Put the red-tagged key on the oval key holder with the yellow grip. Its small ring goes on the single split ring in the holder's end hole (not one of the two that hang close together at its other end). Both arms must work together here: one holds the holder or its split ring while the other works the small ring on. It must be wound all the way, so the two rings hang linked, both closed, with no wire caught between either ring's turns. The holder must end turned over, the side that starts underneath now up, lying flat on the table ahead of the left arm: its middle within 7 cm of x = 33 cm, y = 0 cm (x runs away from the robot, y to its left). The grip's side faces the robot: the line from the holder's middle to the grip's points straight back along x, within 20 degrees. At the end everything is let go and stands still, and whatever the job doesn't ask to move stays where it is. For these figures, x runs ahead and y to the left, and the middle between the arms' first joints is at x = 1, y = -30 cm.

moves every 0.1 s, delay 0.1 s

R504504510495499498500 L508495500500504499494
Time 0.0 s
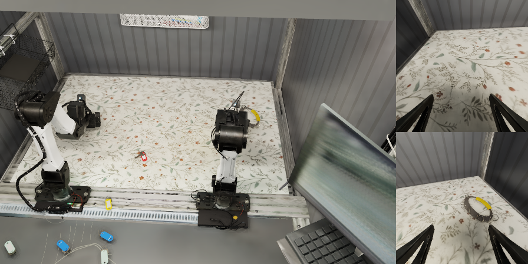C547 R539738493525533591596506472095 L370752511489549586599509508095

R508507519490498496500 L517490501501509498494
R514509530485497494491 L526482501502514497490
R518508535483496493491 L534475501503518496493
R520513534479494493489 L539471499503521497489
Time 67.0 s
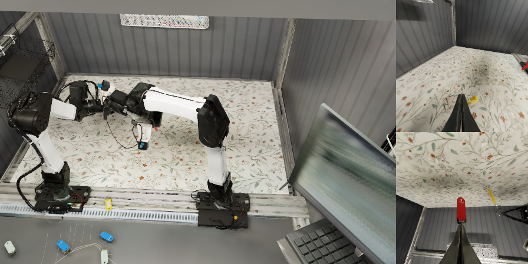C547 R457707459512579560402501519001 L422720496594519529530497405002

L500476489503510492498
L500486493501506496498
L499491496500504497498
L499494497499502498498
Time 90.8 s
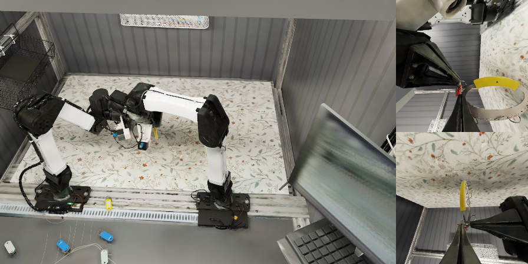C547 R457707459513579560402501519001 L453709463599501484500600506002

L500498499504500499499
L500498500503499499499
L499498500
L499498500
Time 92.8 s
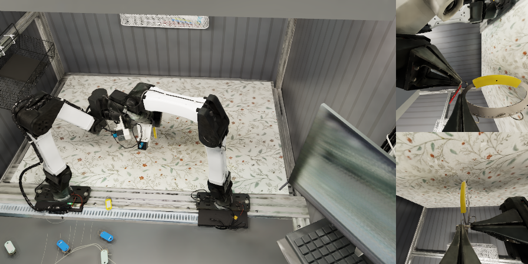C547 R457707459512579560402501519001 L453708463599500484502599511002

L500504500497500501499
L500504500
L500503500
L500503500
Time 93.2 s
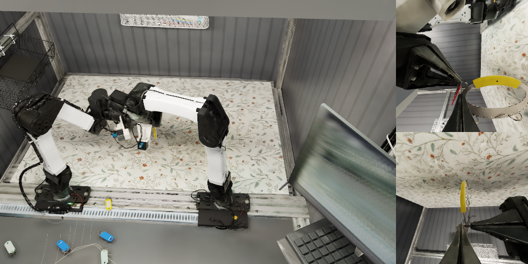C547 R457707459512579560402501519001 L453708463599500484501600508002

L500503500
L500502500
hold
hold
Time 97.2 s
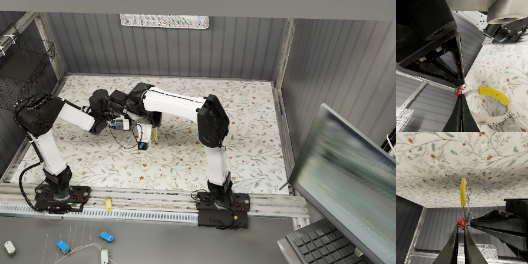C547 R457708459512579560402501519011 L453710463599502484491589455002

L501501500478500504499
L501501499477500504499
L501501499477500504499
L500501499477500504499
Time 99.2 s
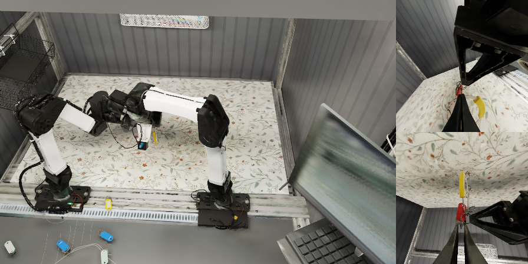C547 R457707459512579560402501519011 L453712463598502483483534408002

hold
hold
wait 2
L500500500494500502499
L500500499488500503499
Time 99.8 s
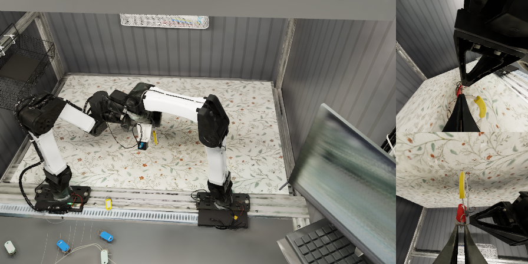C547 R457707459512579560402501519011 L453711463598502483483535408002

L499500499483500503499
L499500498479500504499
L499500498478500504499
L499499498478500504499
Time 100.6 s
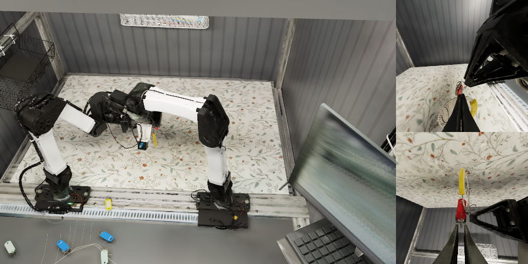C547 R457707459512579560402501519011 L453713462598503482482499402002

L498496497479500504499
L498496497478500504499
L499496497478500504499
L499496497478500504499
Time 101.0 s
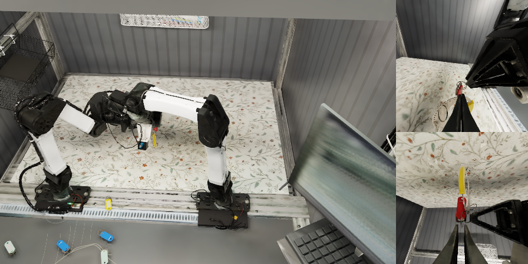C547 R457707459512579560402501519011 L453713462598503482483478404002

L499496496479500504499
L498496496479500503499
L498495496479500503499
L498495497479500503499
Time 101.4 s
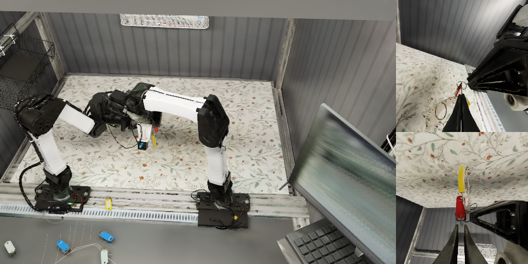C547 R457707459512579560402501519011 L452713461598503482485457411002

L499493498480500503499
L499492497481500503499
L499492497481500503499
L499493497480501503499
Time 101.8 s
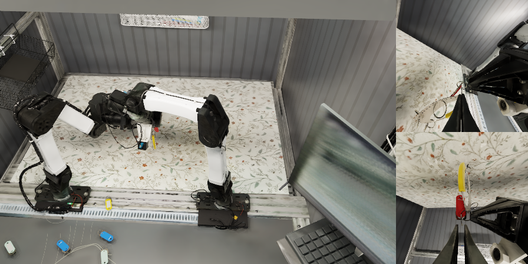C547 R457707459512579560402501519011 L452713461598503481487439422002

L499494497479500503499
L499495497479500503499
L499495497480500503499
L498494497481501503499
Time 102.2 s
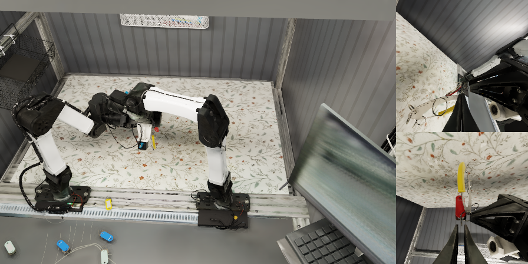C547 R457707459512579560402501519011 L452713460598502481490423436002

L498492498481500503499
L498492497481500503499
L499493498486500502499
L499495498491501501499
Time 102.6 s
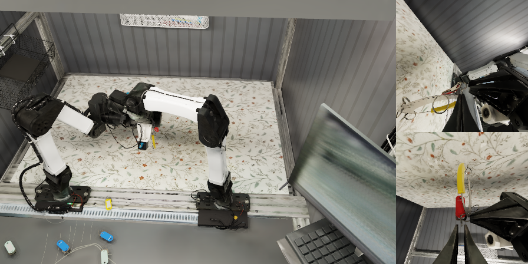C547 R457707459512579560402501519011 L452713460598502481492414450002

L499496498496501501499
L499496498
L499496499
L499496499
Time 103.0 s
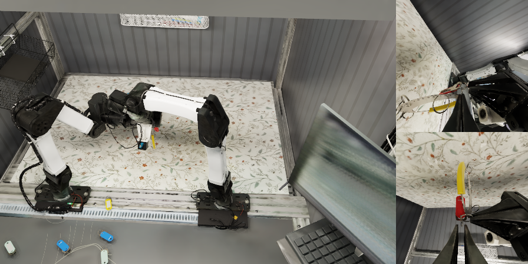C547 R457707459512579560402501519011 L452713460598502481493410457002

L499495499
L499495499
L500496500
hold
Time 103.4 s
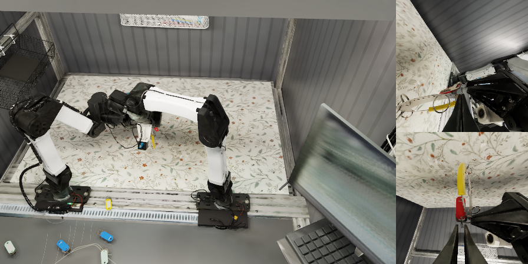C547 R457707459512579560402501519011 L452712459598502481494410458002

hold
hold
hold
hold
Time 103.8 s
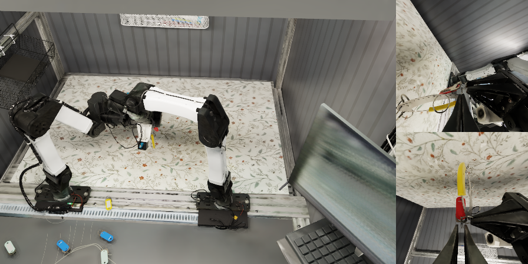C547 R457707459512579560402501519011 L452712459598502481494410458002

hold
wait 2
L501501500
R500501501 L502501500
L501501500
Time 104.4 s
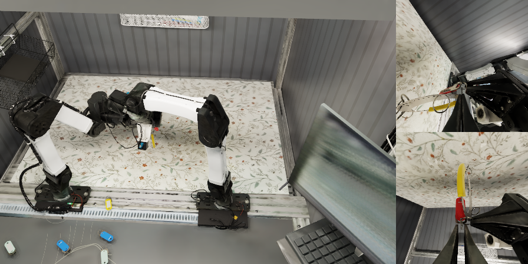C547 R457707459512579560402501518011 L452711459598502480493410457002

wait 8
R500501500500500500495
R500501500500500500495
R500501499500500500495
hold
hold
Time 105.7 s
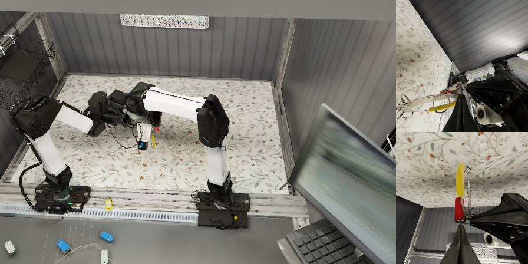C547 R457707459512579560402501518000 L452712459598502480493410457002

hold
hold
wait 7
R501499500500500500512
R500499500500500500512
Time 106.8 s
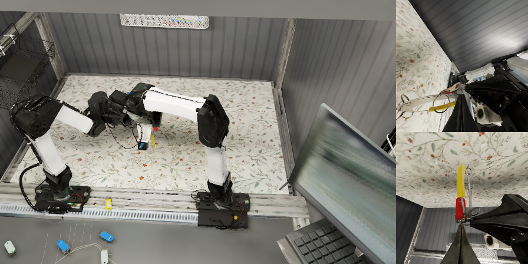C547 R457708459512579560402501518002 L452711459598502480493410457002

R500499500500500500508
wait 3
R500500501
R500500502
R500501502
R501502501
R501502501
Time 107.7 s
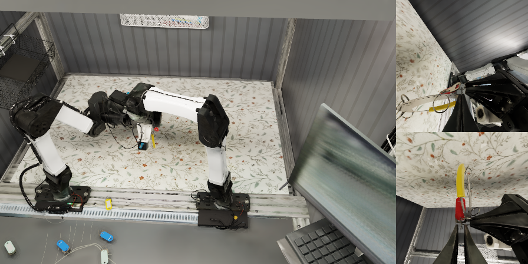C547 R457708459512579560402501518011 L452711459598502480493410457002

R501502501
hold
hold
R502500501
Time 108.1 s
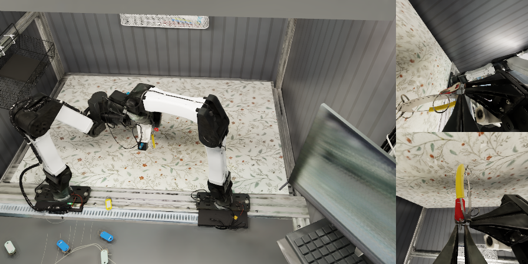C547 R457708459512579560402501518011 L452711459598502480493410457002

R502500501
hold
hold
hold
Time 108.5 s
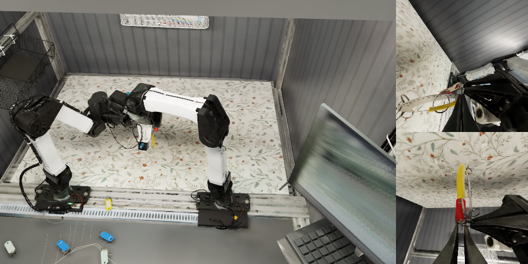C547 R457708459512579560402501518011 L452711459598502480493410457002

hold
hold
R500500500500500500489
R500500500500500500489
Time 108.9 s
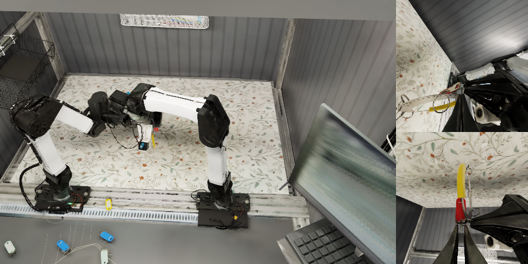C547 R457708459512579560402501518007 L452711459598502480493410457002

hold
hold
hold
hold
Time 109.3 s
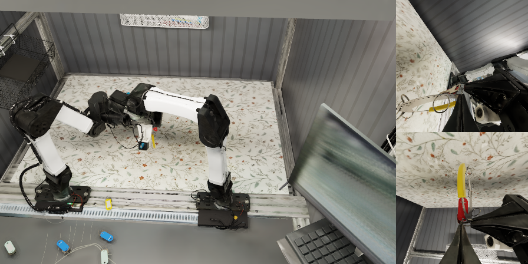C547 R457708459512579560402501518002 L452711459598502480493410457002

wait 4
L500501500506499499499
L500502500513499497499
L500502501519500496499
L501501502523500495499
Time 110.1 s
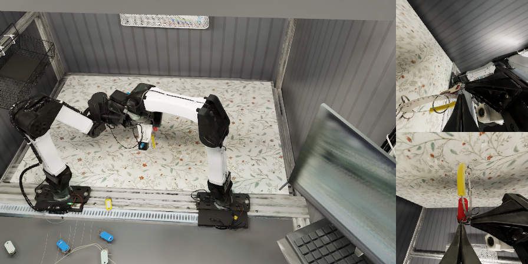C547 R457708459512579560402501518002 L452712459598502481492413452002

L501501502524500495499
L501501503525500495499
L501500503526500495499
L501501504526500495499
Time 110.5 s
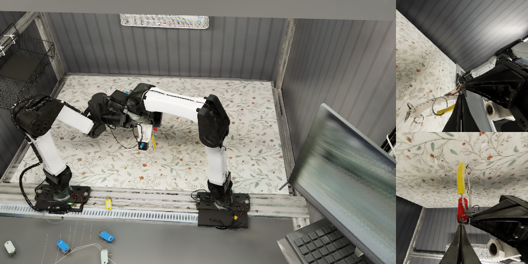C547 R457708459512579560402501518002 L452713459598502481489425435002

L501500504526500495499
L501500505526500495499
L501498504526500495499
L502498505526500495499
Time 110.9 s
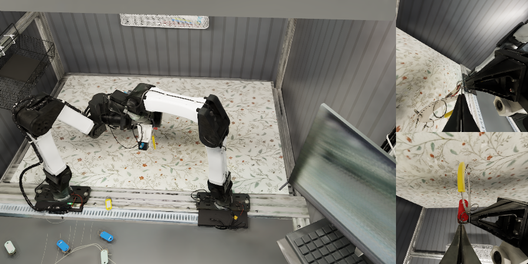C547 R457708459512579560402501518002 L452713460598503481486442420002

L502498505526500495499
L502497505526500495499
L502497505526500495499
L502496505526500495499
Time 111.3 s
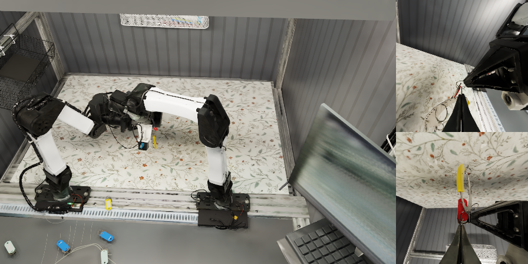C547 R457708459512579560402501518002 L453713460598503482484463408002

L502497506526500495499
L502497506526500495499
L502496506526500495499
L502496506526500495499
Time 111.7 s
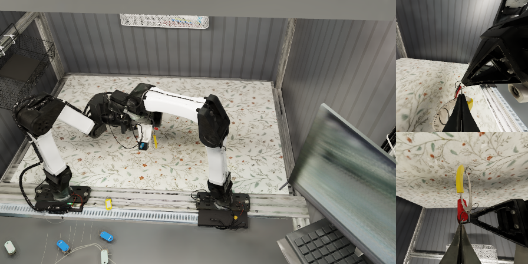C547 R457708459512579560402501518002 L453713460598503482483486402002

L502496506526500495499
L502496507526501495499
L502495507526501495499
L502495507526501495499
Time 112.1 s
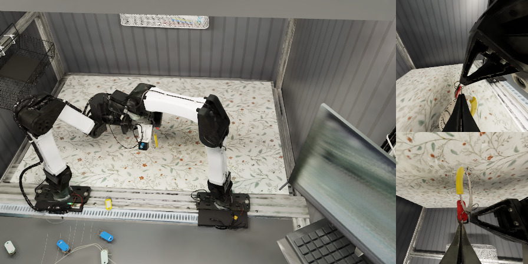C547 R457708459512579560402502518002 L453713461598503482482510402002

L501495506526500495499
L501495506526500495499
L501495506526500495499
L501494506526501495499
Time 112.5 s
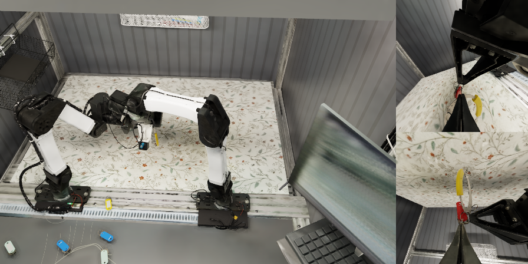C547 R457708459512579560402502518002 L453713461598503483483530406002

L501494506526501495499
L501494506526501495499
L501495505525501495499
L501495505524501495499
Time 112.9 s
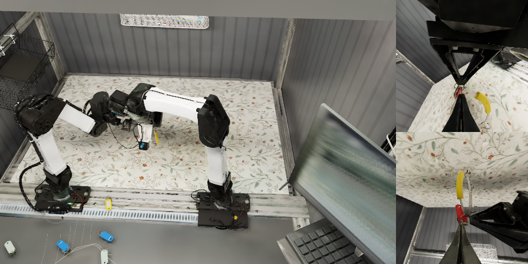C547 R457708459513579560402502518002 L453712462599503483485556418002

L501495505524501496499
L501495505524500496499
L501495505524500496499
L501495505524500496499
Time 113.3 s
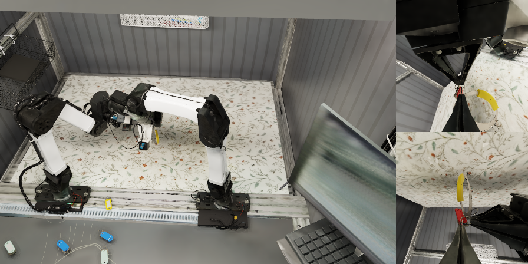C547 R458708459513579560402502518002 L453711462599502484487574434002

L501495504517500497499
L501495504510500498499
L501495504505500499499
L501495504
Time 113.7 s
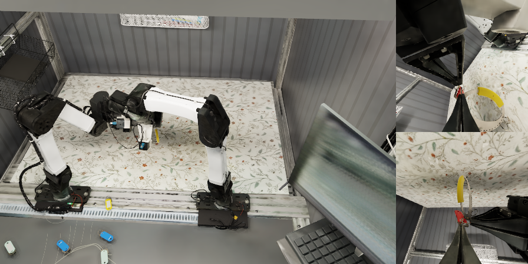C547 R458708459513579560402502518002 L453711462599502484489584446002

L501495504
L501495504
L501495504
L500496503
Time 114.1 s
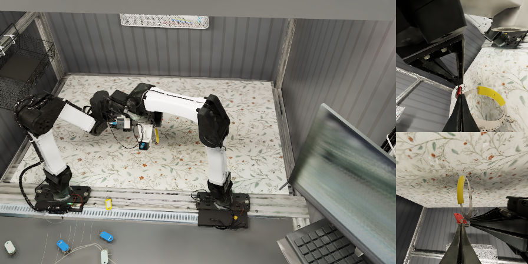C547 R458708459513579560402502518002 L453711463599502484490585448002

L500497501
L500498501
L500498500
hold
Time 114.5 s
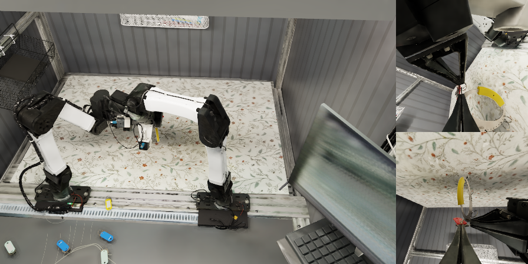C547 R458708459513579560402502518002 L454710463599502484489585448002

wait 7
L500498500506500498499
L500498501511500497499
L500497501517500497499
L500497501520500496499
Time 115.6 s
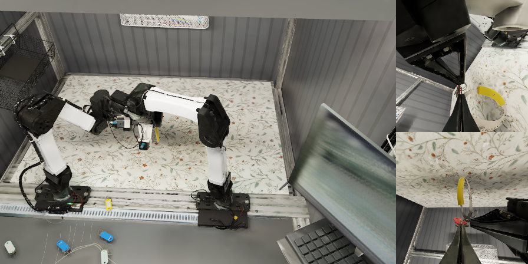C547 R458708459513579560402502518002 L453710463599502484490586451002

L500497501522500496499
L500498500522501496499
L500498500523501496499
L500498500523501496499
